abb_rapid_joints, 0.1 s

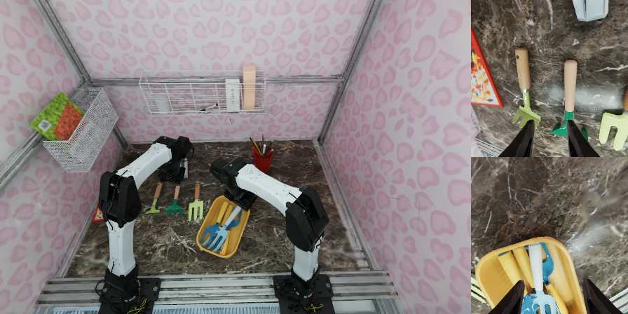R joints 44 103 90 -77 13 83, 264 -103 138, 16 -16 -97, -64 -77 2, 63. L joints -22 121 107 -81 -18 -22, 382 210 112, 5 30 -95, 0 -95 -30, 33. Camera -152 -79 873, 66 0 -75, -2 -100 -2
T_ROB_R: MoveAbsJ [44.4,103.1,89.8,-76.7,13.2,83.4], vmax, fine, tool0;
T_ROB_R: g_MoveTo 63.0;
T_ROB_L: MoveAbsJ [-21.7,120.6,107.3,-80.6,-17.9,-21.6], vmax, fine, tool0;
T_ROB_L: g_MoveTo 32.9;

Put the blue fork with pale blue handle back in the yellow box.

T_ROB_R: MoveAbsJ [40.9,100.0,88.8,-77.4,12.8,78.3], vmax, fine, tool0;
T_ROB_R: g_MoveTo 69.6;
T_ROB_L: g_MoveTo 33.8;
